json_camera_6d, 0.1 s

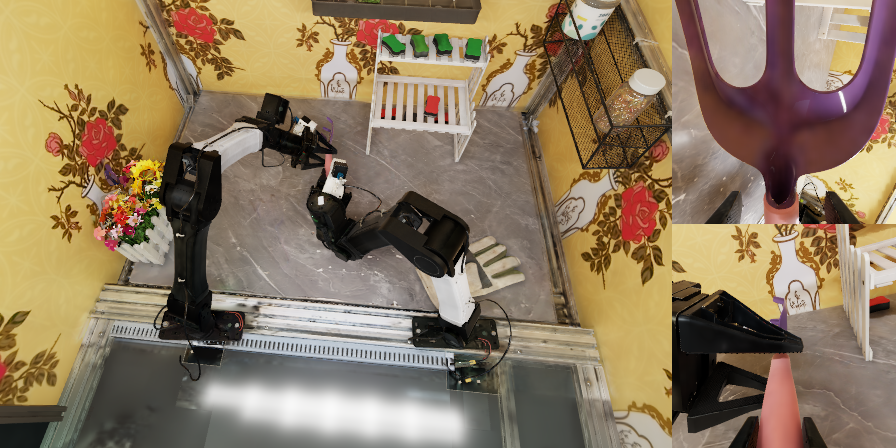R -18 -130 931, -1 -82 57, 96 15 22, 23. L -21 -182 967, 89 23 39, 45 -51 -73, 49. Camera 897, -1 -46 -89
{"right": {"position": [-0.018, -0.130, 0.931], "rotation": [0.265, -0.550, -0.792, 0.964, 0.146, 0.221], "gripper": 0.023}, "left": {"position": [-0.021, -0.182, 0.967], "rotation": [-0.031, -0.831, 0.555, 0.453, -0.507, -0.734], "gripper": 0.049}}

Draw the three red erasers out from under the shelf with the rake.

{"right": {"position": [-0.016, -0.130, 0.931], "rotation": [0.262, -0.544, -0.797, 0.965, 0.150, 0.215], "gripper": 0.010}, "left": {"position": [-0.021, -0.182, 0.967], "rotation": [-0.029, -0.832, 0.553, 0.454, -0.504, -0.735], "gripper": 0.050}}
